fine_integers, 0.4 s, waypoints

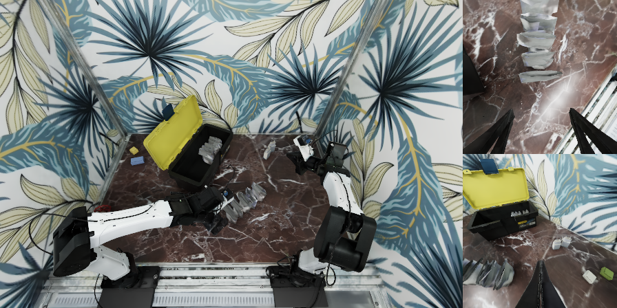R 401 -301 235, 69 62 -38, 67 -74 0, 0. L 188 -13 128, 29 -39 -88, -78 -63 2, 83. Camera -118 -58 894, 62 -1 -78, -1 -100 0
40083,-30110,23470,-21694,-8292,-14538,0,18778,-1311,12791,25567,-12178,6429,8275

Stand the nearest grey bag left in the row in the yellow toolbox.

40077,-30092,23496,-21699,-8277,-14525,0,21435,-5076,8182,25750,-12324,6468,8356
